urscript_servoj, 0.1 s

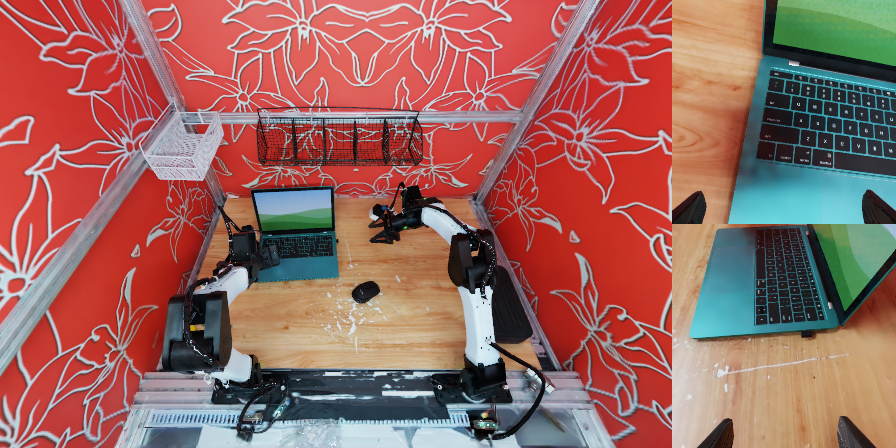R joints 13 135 113 -47 -53 -67, 473 -65 100, 3 83 -56, 100 -2 2, 60. L joints 5 86 43 -3 2 -10, 387 328 80, 69 3 -72, 18 -98 13, 96. Camera -137 67 870, 65 0 -76, 0 -100 0
servoj([0.2205, 2.3614, 1.9778, -0.8264, -0.9255, -1.1629]) # right
rq_move(97) # right
servoj([0.0892, 1.5036, 0.7473, -0.0524, 0.0268, -0.1668]) # left
rq_move(0) # left

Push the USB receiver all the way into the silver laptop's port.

servoj([0.2213, 2.3635, 1.9902, -0.8357, -0.9290, -1.1653]) # right
rq_move(96) # right
servoj([0.1137, 1.4542, 0.7544, -0.0281, 0.0124, -0.1294]) # left
